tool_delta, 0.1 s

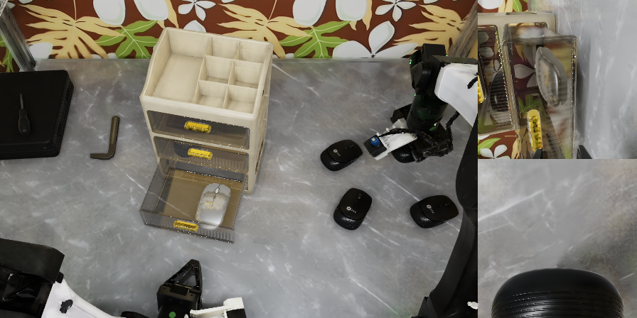R 371 712 531, 16 98 12, -34 -5 94, 59. L -81 723 264, 23 25 94, -7 97 -24, 21. Camera 779, 0 82 57, 100 0 0

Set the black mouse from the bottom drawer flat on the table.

R508495529503502500495 L500500500500500500499
